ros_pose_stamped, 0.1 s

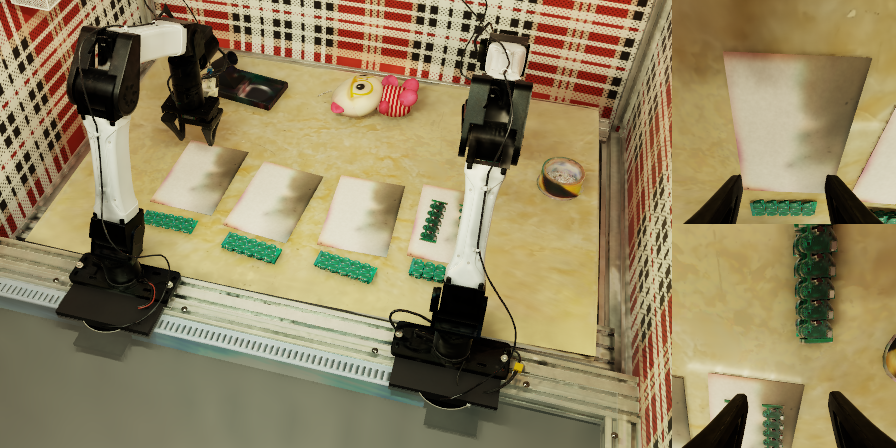R 456 -294 103, 14 4 -99, 17 -99 -1, 58. L 333 290 90, -1 1 -100, 0 -100 -1, 58. Camera -705 -290 1068, 66 18 -73, 26 -97 0
right_pose: {position: {x: 0.4560, y: -0.2938, z: 0.1026}, orientation: {x: -0.994, y: -0.083, z: -0.072, w: 0.013}}
right_gripper: {position: 0.0576}
left_pose: {position: {x: 0.3329, y: 0.2905, z: 0.0904}, orientation: {x: -1.000, y: 0.002, z: 0.005, w: 0.005}}
left_gripper: {position: 0.0582}

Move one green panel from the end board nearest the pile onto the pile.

right_pose: {position: {x: 0.4097, y: -0.2848, z: 0.1152}, orientation: {x: -0.997, y: -0.065, z: -0.041, w: 0.010}}
right_gripper: {position: 0.0586}
left_pose: {position: {x: 0.3329, y: 0.2905, z: 0.0905}, orientation: {x: -1.000, y: 0.002, z: 0.005, w: 0.005}}
left_gripper: {position: 0.0577}
